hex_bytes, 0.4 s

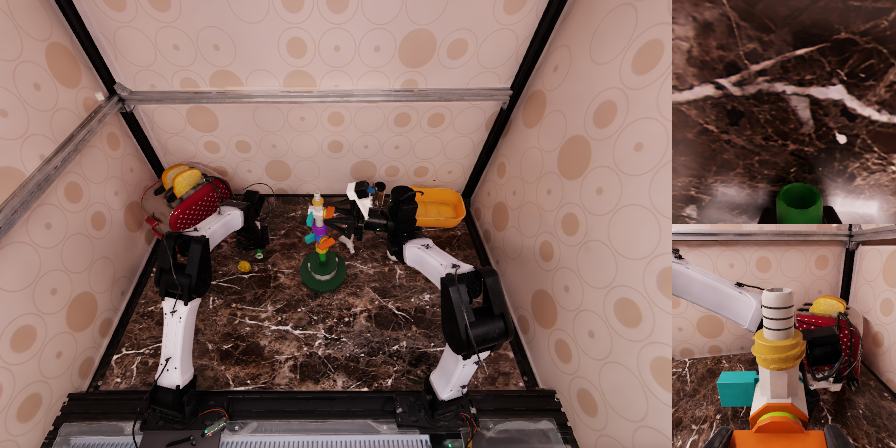R -8 589 526, -98 1 18, 18 2 98, 46. L -257 864 615, 2 98 20, 99 -5 16, 19. Camera 878, 1 77 64, 100 -1 0

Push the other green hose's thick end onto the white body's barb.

8008008008008008009D489F82662477F8B388AEF9
